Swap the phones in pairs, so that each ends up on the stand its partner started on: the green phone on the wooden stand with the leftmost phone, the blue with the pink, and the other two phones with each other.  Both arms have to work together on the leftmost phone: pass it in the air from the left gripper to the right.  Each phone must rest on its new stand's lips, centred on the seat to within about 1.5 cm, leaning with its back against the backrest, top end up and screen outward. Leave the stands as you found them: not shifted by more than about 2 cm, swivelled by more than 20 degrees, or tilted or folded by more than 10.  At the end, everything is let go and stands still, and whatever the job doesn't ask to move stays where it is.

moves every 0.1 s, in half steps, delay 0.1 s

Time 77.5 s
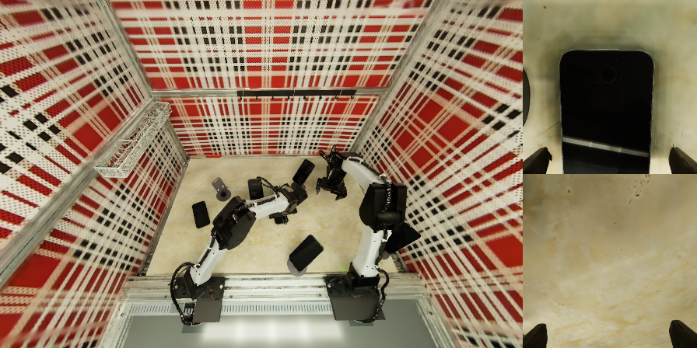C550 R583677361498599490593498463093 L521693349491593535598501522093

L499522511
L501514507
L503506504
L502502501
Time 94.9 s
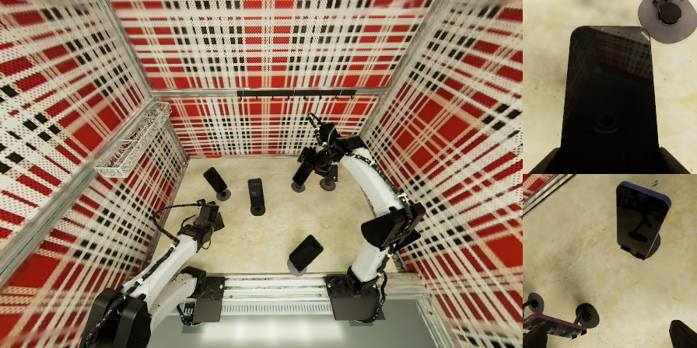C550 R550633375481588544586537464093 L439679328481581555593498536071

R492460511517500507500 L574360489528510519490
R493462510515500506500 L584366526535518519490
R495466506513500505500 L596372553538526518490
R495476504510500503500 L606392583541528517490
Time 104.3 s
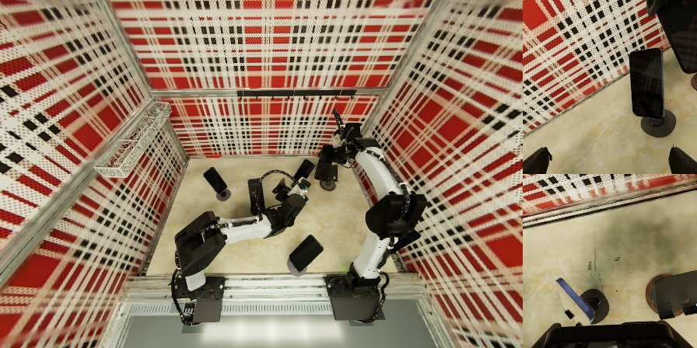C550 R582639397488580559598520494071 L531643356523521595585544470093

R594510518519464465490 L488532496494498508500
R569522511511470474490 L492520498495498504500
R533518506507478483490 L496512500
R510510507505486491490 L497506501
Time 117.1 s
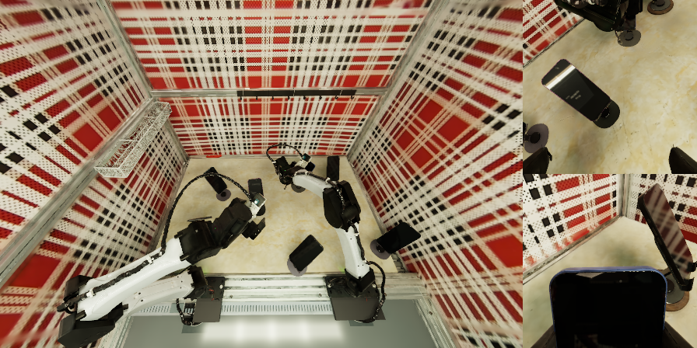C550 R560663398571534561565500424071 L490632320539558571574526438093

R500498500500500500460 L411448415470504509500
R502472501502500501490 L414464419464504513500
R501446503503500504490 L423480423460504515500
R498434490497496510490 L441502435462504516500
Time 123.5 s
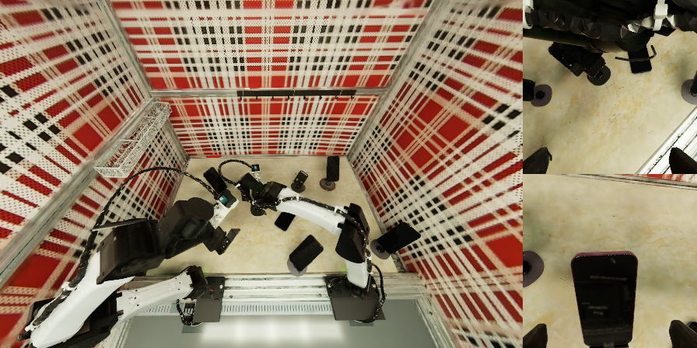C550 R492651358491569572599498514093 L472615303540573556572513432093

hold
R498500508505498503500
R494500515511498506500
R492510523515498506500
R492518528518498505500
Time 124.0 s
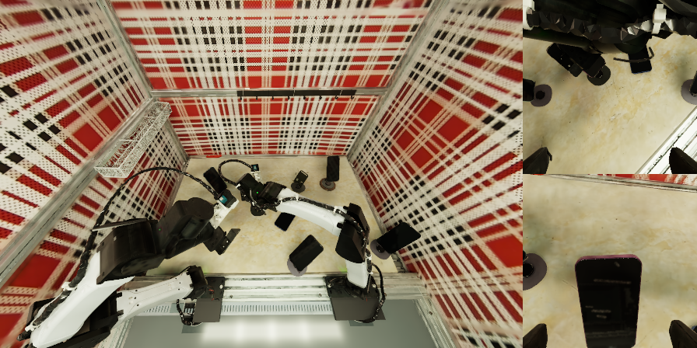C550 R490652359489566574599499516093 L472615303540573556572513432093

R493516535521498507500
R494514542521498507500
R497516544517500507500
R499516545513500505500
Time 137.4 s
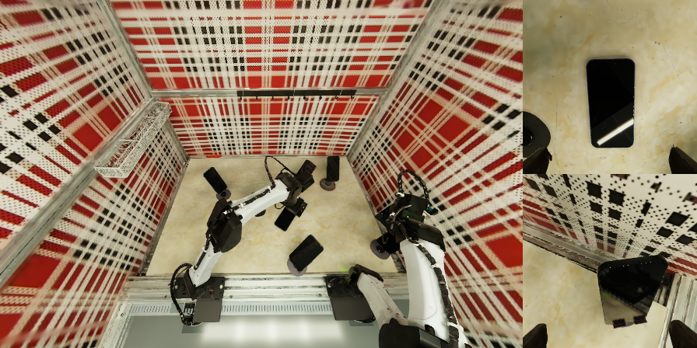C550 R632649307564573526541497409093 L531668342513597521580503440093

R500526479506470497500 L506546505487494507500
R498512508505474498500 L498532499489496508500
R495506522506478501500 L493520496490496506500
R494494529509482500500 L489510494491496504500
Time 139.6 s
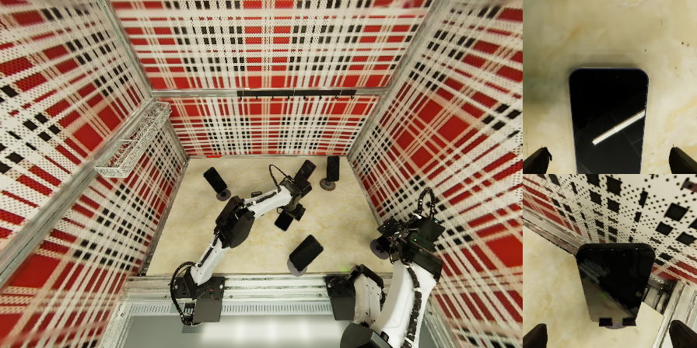C550 R632652303561570538553500415093 L533688344511598518581501442093

L531514544529498479500
L532510542524500481500
L529508540519500485500
L523512534515500490500
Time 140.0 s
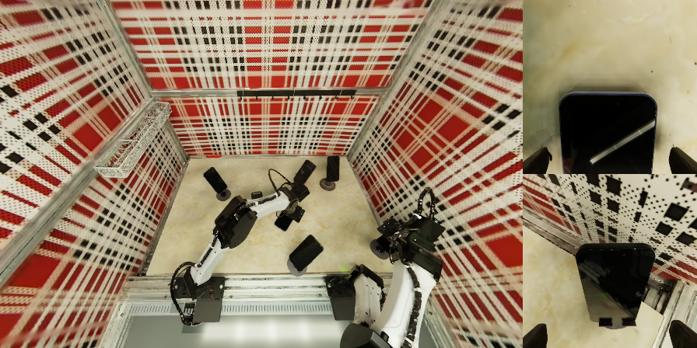C550 R632652303561570538553500415093 L536693347517595525582500443093

L513526527509500496500
L506528519507500499500
L502522513506502501500
L503508511507502499500
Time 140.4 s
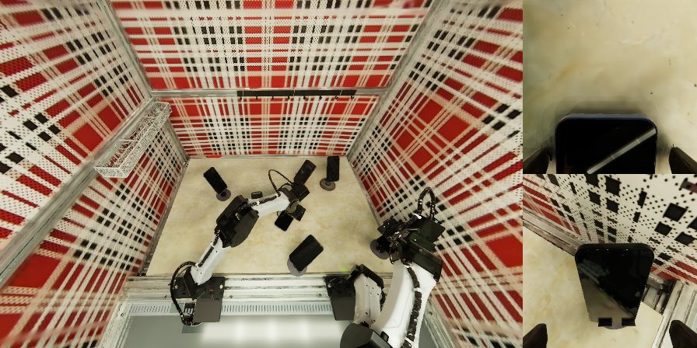C550 R632652303561570538553500415093 L537695350519594527582499443093

L503504511507502499500
L502504510506502501500
L500504509506502501500
L499506506
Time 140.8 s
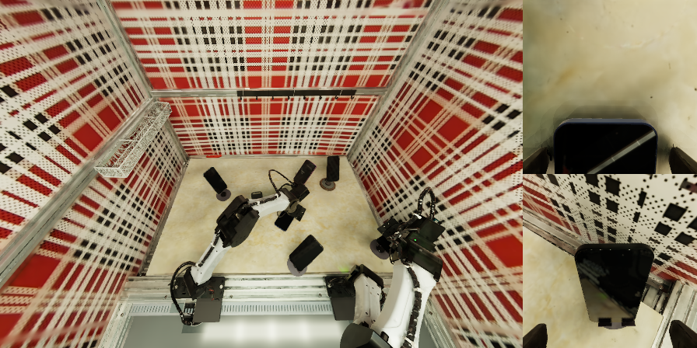C550 R632652303561570538553500415093 L538695350520594528582500443093

L498506504
L497506501
hold
hold
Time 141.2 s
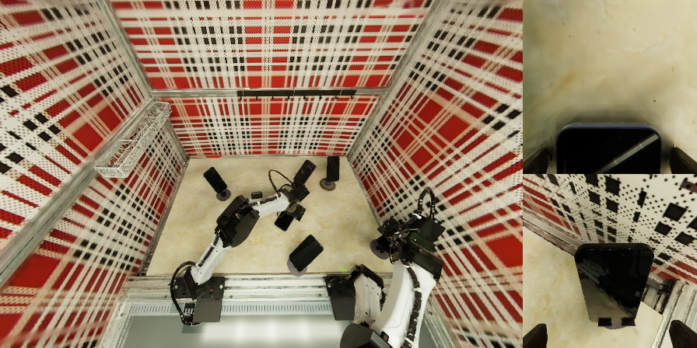C550 R632652303561570538553500415093 L538696351520593530582501442093

hold
hold
L498500499500500500460
R500500500 L498502499500500500460
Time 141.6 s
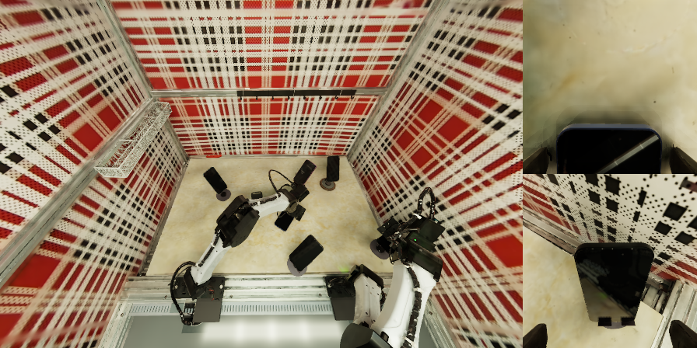C550 R632652303561570538553500415093 L538696351520593530582501442083

L501500498498500499460
L501500498498500499460
L501500498498500499460
L499500497498500499460
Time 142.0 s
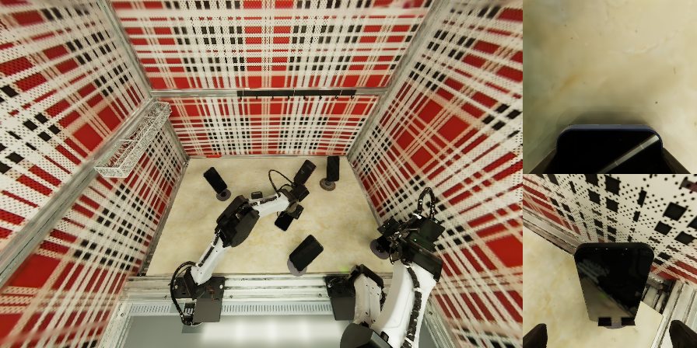C550 R632652303561570538553500415093 L538696352520593531582502442071

L503472499
L504444500502498496490
L493418501503494499490
L486394501505488498490
L463360505515472497490
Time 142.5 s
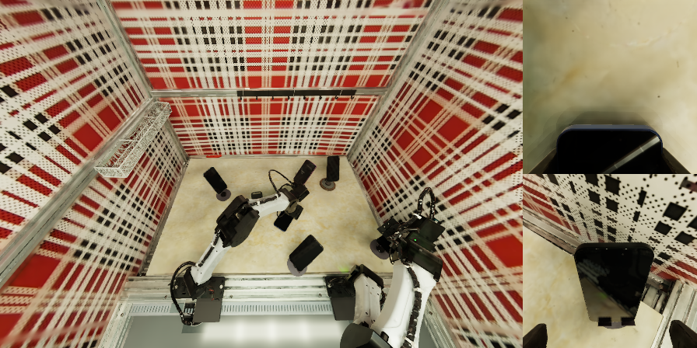C550 R632652303561570538553500415093 L536695350517594529582503443071

L443328513525458495490
L423308514534446491490
L404314506538440493490
L386334497537436495490
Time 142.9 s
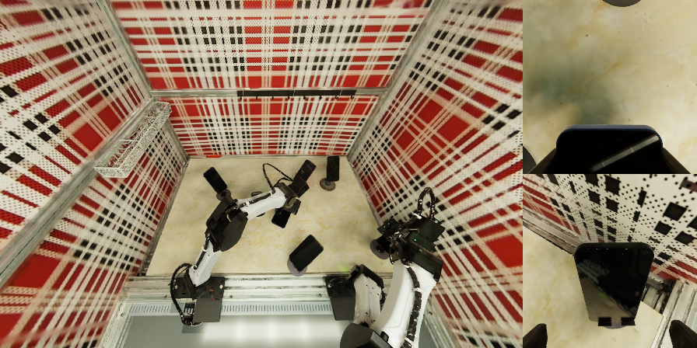C550 R632652303561570538553500415093 L528678351512591539590506457071

L379350493537434495490
L374358490538434493490
L371358487540436492490
L378364483541442490490
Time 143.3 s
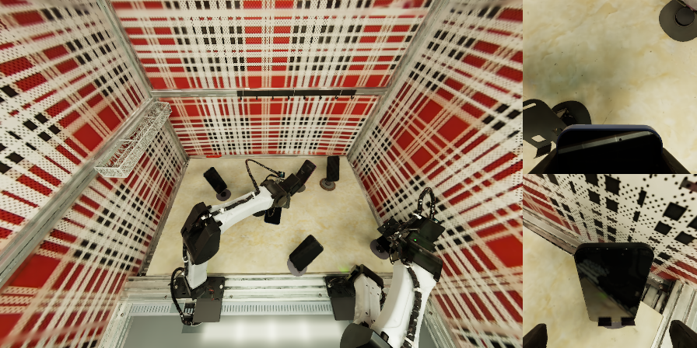C550 R632652303561570538553500415093 L512659349500585553599509486071

L385374482541446490490
L405404486535456494490
L426428490528466494490
L451452495520476497490
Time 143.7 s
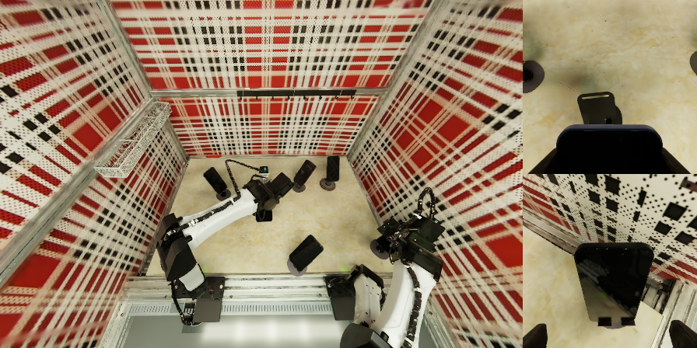C550 R632652303561570538553500415093 L497645346489575565599506511071

L468460497514484499490
L478460500514490499490
L481460501513492498490
L484460501513492498490
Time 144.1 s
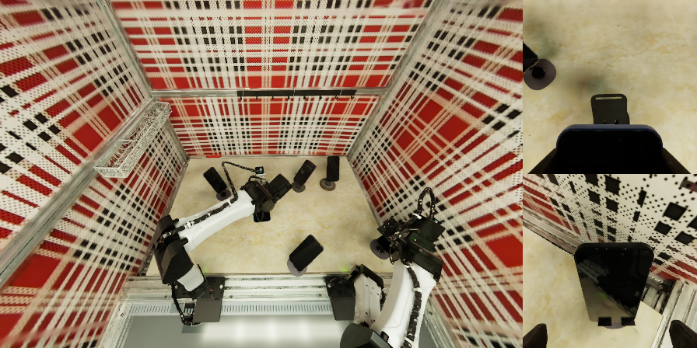C550 R632652303561570538553500415093 L495645346486574565599506515071

L484460501513494498490
L487462500513494498490
L491470500508496497490
L497484501
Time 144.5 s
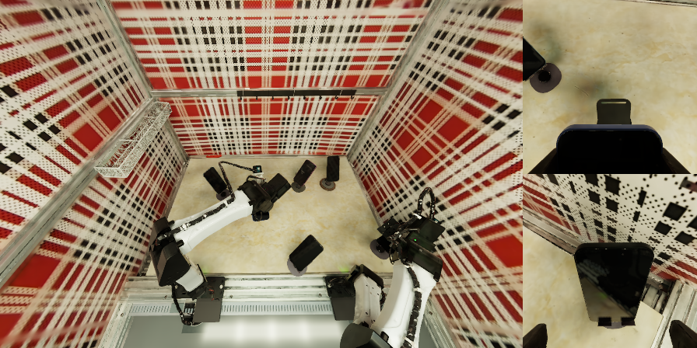C550 R632652303561570538553500415093 L492642346484572568598505518071

L504496500
L506498501
L508498502
L507498504
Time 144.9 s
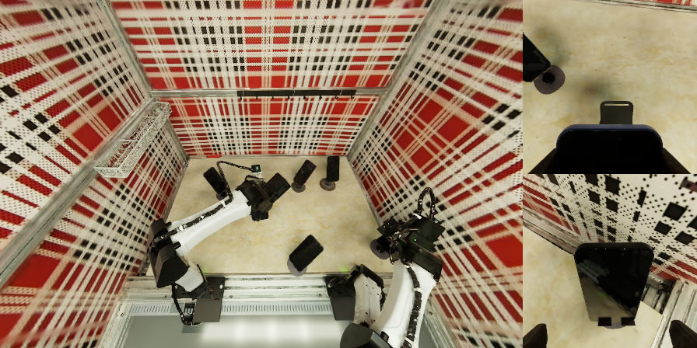C550 R632652303561570538553500415093 L492640346484571569598504519071

L505502503
L504504502
L503508499
L503508499
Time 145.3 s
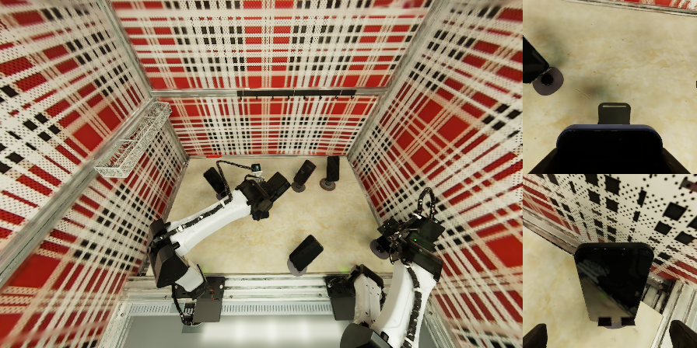C550 R632652303561570538553500415093 L492639346484571569598503519071

L503508499
L502508501
L502506501
L502504501
L500502500
hold
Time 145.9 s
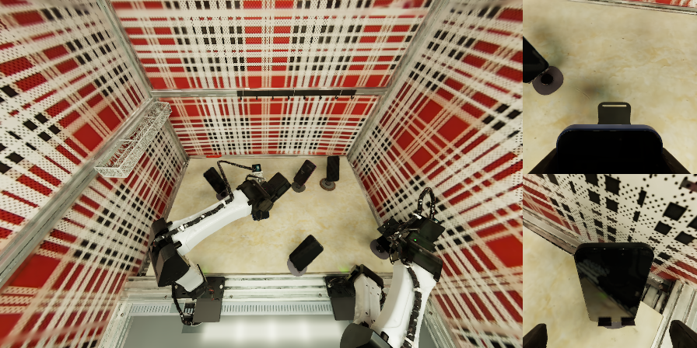C550 R632652303561570538553500415093 L492640346484571569598504519071

hold
R512508504501500498500
R522516509502500496500
R532528517504502497500
R538532527506498497500
R537528529506496497500
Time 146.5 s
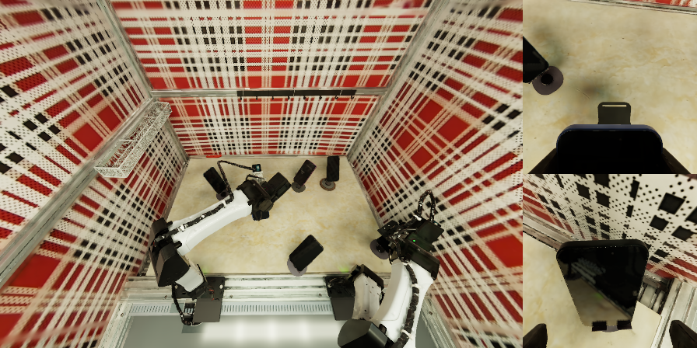C550 R635657302561571535550500413093 L492640346484571569598504519071

R531518527505496494500
R521500525506494492500
R513490523506494492500
R509488518505494494500
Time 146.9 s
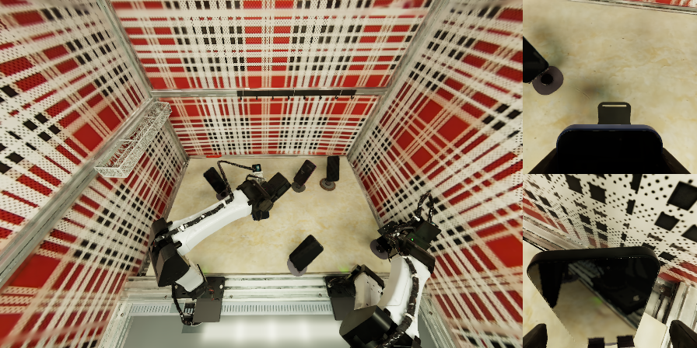C550 R639662303561571534549500413093 L492640346484571569598504519071

R506490514505494496500
R504492514504494497500
R502494513504494497500
R503494511
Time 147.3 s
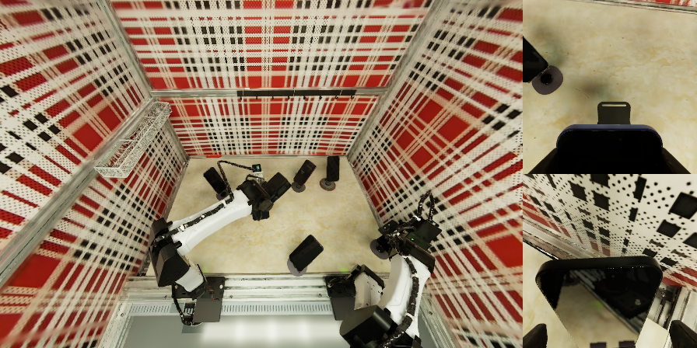C550 R639661305562570536550500413093 L493640346484571569598504519071

R503496506
R508502506
R511506508
R513514509
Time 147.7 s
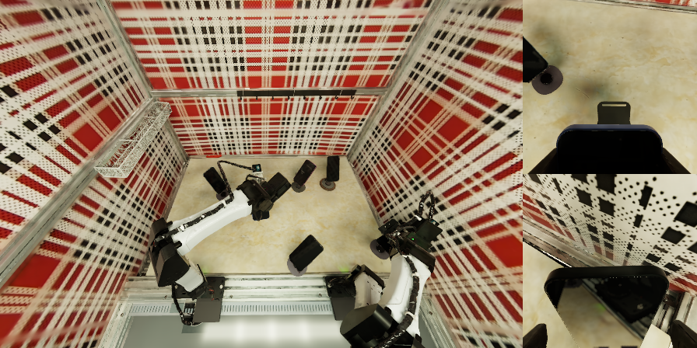C550 R640661306562569537551501414093 L493640346484571569598504519071

R515518510
R514518507
R512514507
R509508505
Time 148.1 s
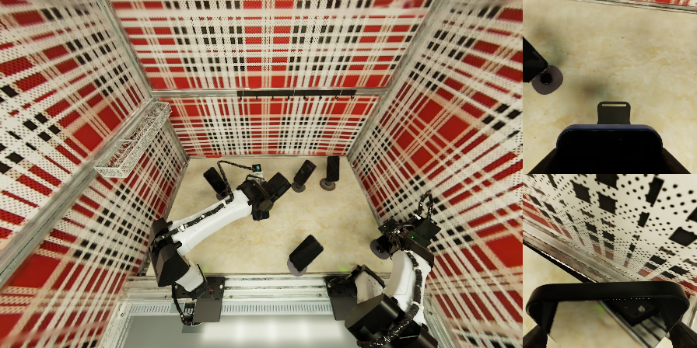C550 R642665307560571536551500414093 L493640346484571569598504519071

R505500503
hold
hold
R499504497
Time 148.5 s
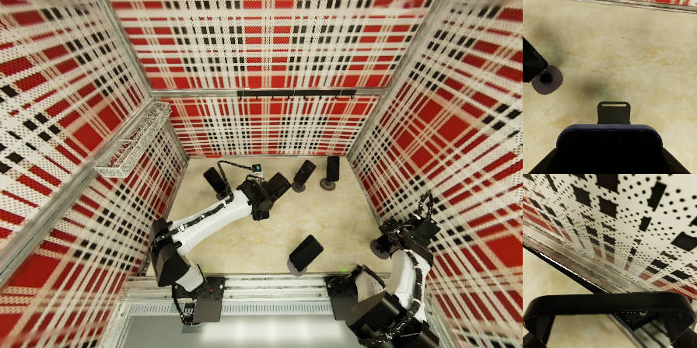C550 R643664308561570537552501414093 L493640346484571569598504519071

R499504497
R499504497
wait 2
R499502497500502500460 L506504514507502499490
R499500497500502500460 L513506532514504499490
R499500497500502500460 L515512553522504498490
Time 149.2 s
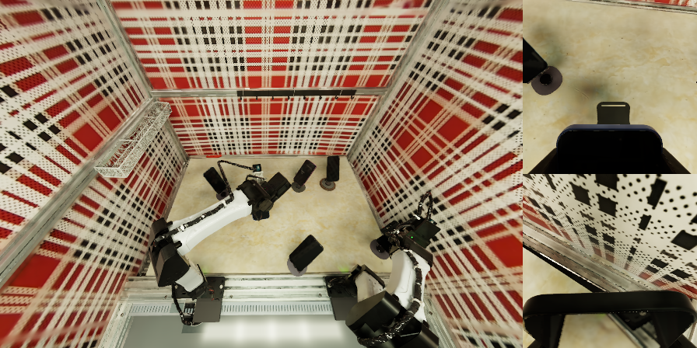C550 R643665308561570537551501414073 L493640347485571569598504518071

R498500499500502500460 L514514568528504499490
R499500497500500500460 L505512582534500500490
R501500498500502500460 L501510584538498502490
R500480500 L497508582539498503490
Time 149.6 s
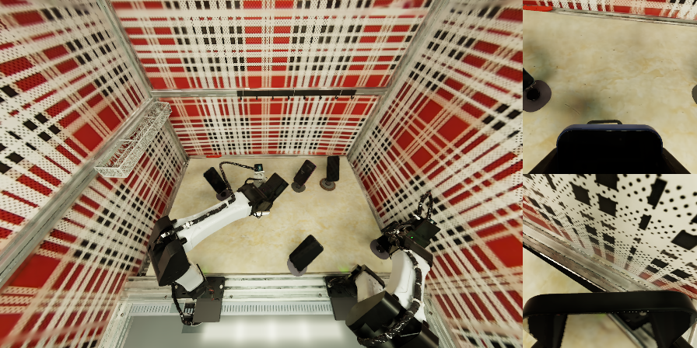C550 R643665308561570537551501414071 L494644354488564576599502515071

R500460500 L494506580541496504490
R487436507501498507490 L488504575541494504490
R478414516503496511490 L483500570539492503490
R444418543508488524490 L484504564533492502490
